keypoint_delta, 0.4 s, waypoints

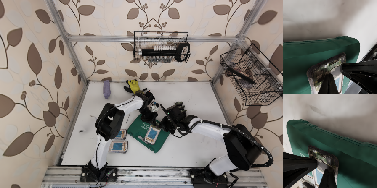R 121 825 401, -50 82 27, 72 57 -40, 0. L 81 825 420, 50 82 -28, 72 -57 -40, 0. Camera 899, 0 77 63, 100 1 0

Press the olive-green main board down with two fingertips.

R535458479503504495504503495 L470457505491513514463521525
